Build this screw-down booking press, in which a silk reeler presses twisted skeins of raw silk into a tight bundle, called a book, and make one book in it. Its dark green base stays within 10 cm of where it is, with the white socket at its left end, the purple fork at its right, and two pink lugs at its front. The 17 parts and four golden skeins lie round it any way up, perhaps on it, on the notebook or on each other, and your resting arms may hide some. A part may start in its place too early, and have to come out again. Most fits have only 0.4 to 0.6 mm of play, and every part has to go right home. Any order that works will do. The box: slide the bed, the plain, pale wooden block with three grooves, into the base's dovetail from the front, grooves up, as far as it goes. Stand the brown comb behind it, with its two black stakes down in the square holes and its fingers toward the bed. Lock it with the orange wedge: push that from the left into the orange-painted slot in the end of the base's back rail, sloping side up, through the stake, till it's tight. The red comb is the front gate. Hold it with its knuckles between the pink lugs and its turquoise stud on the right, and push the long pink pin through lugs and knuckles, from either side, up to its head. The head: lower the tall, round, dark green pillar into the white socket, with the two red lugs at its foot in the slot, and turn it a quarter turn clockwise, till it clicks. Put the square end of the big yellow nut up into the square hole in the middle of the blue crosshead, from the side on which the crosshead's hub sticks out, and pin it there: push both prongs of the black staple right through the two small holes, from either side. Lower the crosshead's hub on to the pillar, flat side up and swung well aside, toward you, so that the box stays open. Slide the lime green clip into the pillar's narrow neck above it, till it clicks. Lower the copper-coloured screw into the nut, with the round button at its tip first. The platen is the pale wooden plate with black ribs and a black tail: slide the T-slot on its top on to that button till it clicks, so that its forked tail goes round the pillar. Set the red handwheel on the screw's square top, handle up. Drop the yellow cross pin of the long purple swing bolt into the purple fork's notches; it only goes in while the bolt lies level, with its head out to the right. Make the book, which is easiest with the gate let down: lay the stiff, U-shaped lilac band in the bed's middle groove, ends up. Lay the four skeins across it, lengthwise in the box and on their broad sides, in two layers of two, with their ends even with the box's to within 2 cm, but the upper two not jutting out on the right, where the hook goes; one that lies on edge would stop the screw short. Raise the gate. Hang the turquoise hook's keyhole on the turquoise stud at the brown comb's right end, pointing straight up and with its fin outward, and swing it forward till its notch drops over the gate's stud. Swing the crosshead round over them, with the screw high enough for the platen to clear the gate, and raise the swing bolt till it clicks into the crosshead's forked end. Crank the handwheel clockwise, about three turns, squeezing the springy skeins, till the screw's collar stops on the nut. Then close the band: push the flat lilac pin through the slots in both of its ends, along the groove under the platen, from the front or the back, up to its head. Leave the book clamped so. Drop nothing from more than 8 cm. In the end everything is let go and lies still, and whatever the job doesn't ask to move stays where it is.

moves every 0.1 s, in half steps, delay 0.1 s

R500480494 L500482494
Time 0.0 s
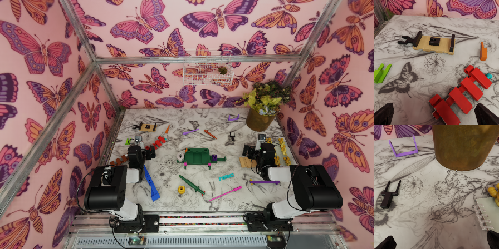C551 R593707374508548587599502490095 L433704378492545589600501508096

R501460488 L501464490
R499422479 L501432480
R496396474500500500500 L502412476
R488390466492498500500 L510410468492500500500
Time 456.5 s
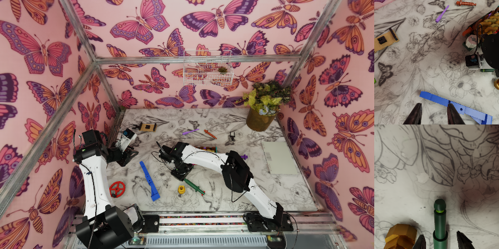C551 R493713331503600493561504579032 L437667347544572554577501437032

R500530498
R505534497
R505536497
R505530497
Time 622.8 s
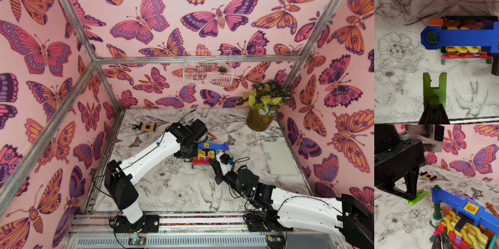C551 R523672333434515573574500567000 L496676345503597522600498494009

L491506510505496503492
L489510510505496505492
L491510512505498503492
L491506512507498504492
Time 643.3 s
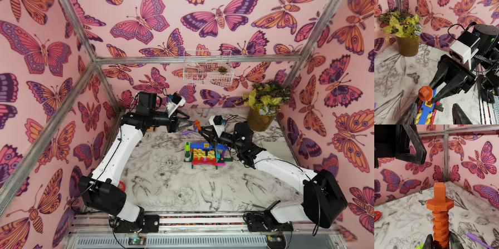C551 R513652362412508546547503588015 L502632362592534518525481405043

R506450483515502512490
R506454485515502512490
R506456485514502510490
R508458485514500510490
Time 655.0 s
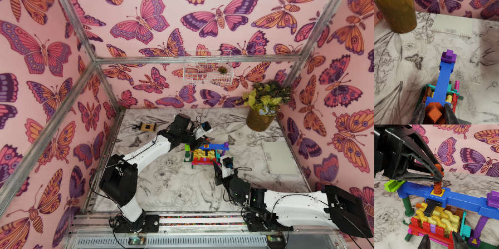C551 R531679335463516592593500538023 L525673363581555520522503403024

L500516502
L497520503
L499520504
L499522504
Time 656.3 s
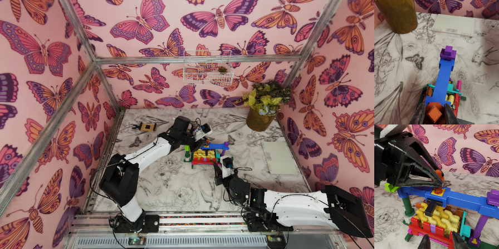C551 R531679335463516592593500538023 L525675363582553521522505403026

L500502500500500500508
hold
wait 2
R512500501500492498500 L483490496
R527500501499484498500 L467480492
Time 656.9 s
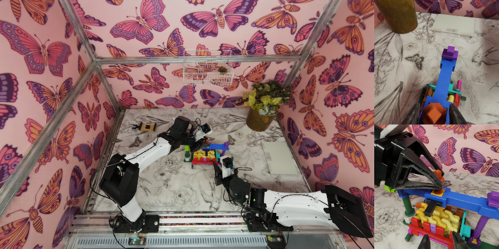C551 R531678335462516591592500539023 L525676363582553521522505403036

R543504501497474495500 L444464484
R549512500497464489500 L429446478
R538522495494460484500 L422438484503496497500
R524534488491456479500 L420448492501488496500
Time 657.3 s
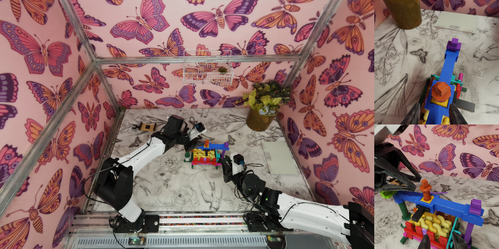C551 R541674338456512589590504544023 L516672364581554524525505403036

R503542480489458479500 L436468494499488498500
R499544479488460481500 L434482506496480499500
R503546480487460480500 L433488518497474497500
R504536483489466485500 L439488521497474497500
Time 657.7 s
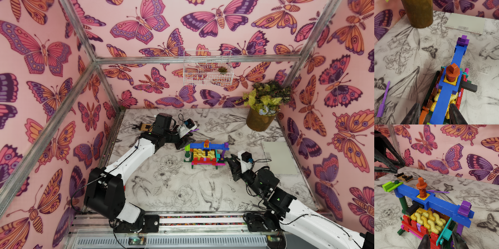C551 R547674338445514582583501555023 L505668365579553532534506406036

R506530483491466487500 L434494531499468498500
R503522480492464490500 L433498536501464496500
R501520482492466492500 L438500534501466496500
R504512483494468492500 L434502539503464495500
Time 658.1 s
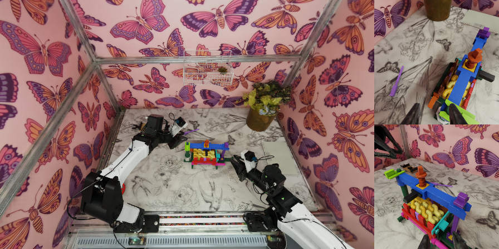C551 R552677338438519576578499563023 L494671370573555542548503413036

R505504481495464495500 L433500545507462496500
R504496483499466496500 L435502543507464496500
R508490485499466498500 L432502547509462496500
R506490483499462498500 L430502548509460496500
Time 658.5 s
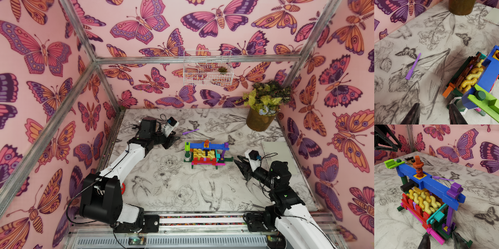C551 R557679338433523570572499569023 L484676375564555553563501422036

R506490483499462498500 L435502545509462496500
R510490484500462498500 L430504548509462496500
R509490480500460498500 L429506552509460496500
R509490480500462498500 L432508549509462496500
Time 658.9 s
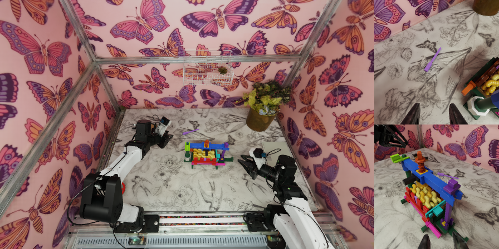C551 R561679339426526562564499577023 L473679381554555564576502435036

R509490480500466498500 L431518551505462495500
R505492479502466500500 L429524550505462497500
R504494478501470502500 L429522550505462497500
R499494479501478502500 L428528548507462498500
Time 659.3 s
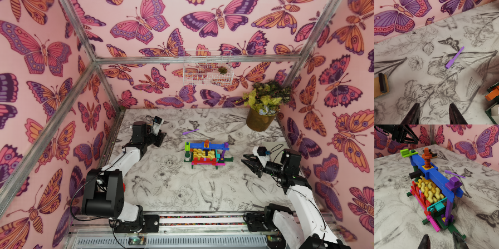C551 R565679339419529552554498584023 L463684387542554573586502450036

R493494480501484504500 L428530548507462498500
R488490481501488504500 L428534548507462498500
R491486487500492506500 L430538548507462498500
R494486490499494506500 L432540547509462496500
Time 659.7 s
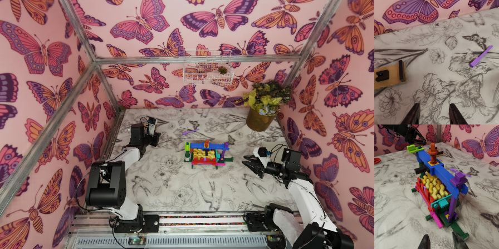C551 R566680338417529547549498587023 L452693392528555578594501465036

R494486492499494506500 L432542547509464496500
R495488495499496504500 L449522537511472499500
R497494497 L459514539511478499500
L469508542513482499500
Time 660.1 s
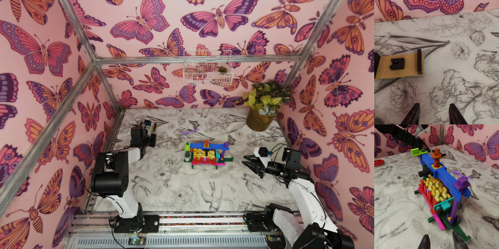C551 R565678337415528545547499588023 L444702397517556581598501479036

L470514544511482499500
L470510544509484498500
L477490542513486499500
L482478545515490500500
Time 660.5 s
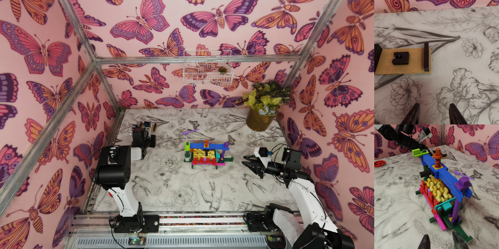C551 R565678336415528545546499589023 L441709399513557581599500485036

L487478542513492499500
L490484539511494499500
L493486535508494500500
L493488533508494500500
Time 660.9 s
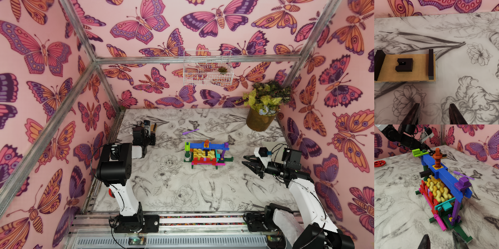C551 R565678336415528545546499589023 L440709403511555583599500486036

L493488535508496500500
L494486531508496500500
L495484528508496500500
L496482522508496500500
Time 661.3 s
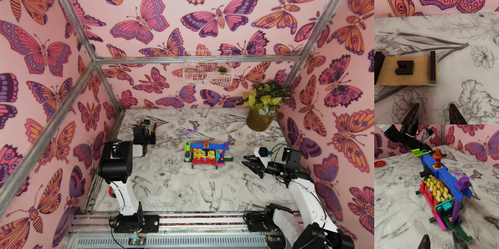C551 R565678337415528545546500589023 L440710405510555583599501487036

L495480521508496500500
L493482519509496498500
L493482519509496498500
L496484517506496500500
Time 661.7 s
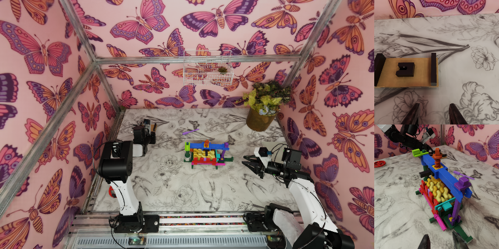C551 R565678337415528545546500589023 L440710406510554584599501488036

L498488510
L499494506
hold
hold
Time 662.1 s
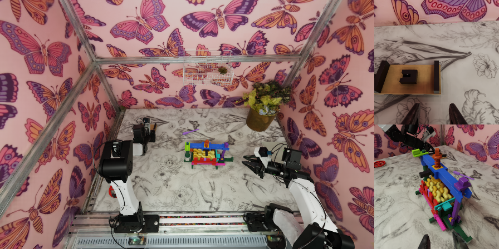C551 R565678337415528545547499589023 L439708408509552585599501489036

hold
L502514507500500500493
L507526514500500500493
L508532525
L510526532
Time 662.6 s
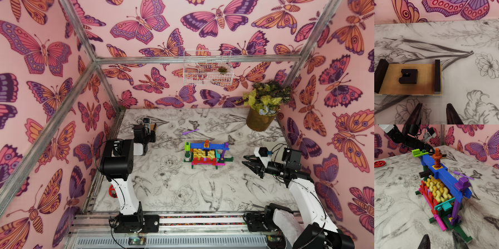C551 R565678337415528545547499589023 L439712409508553585600501490030

L510508525
L508502525
L507504520
L509510523
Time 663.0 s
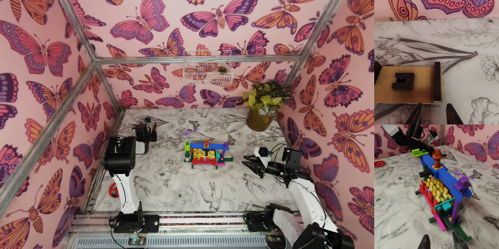C551 R565678337415528545547499588023 L439713414508552585600501490030

L509510515
L507506512
L507506512
L506506516
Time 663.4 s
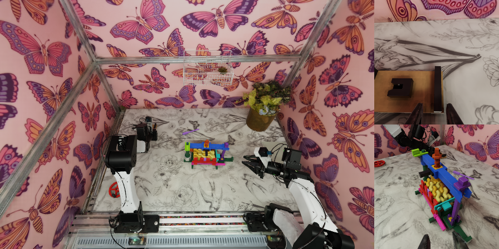C551 R565678337415528545547499588023 L440715416508552585600501490030

L509512515
L509510513
L509508506
L507504504
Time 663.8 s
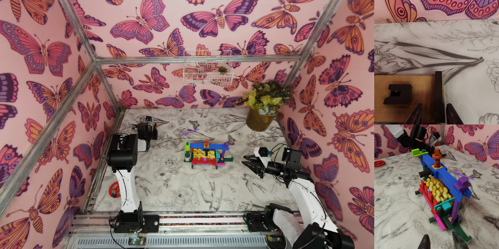C551 R565678337415528545547499588023 L440716418508551585600501490030

L506502500
L506502500
L506502500
L506502500
L506502500
L504502499
hold
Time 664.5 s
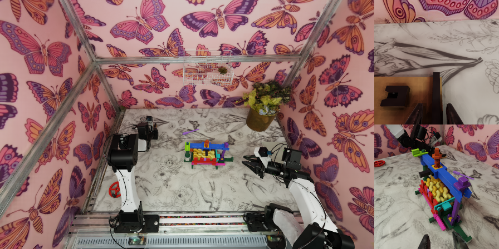C551 R565678337415528545547499588023 L441716419508551585599501490030

hold
hold
L500502500500500500471
L500502500500500500471
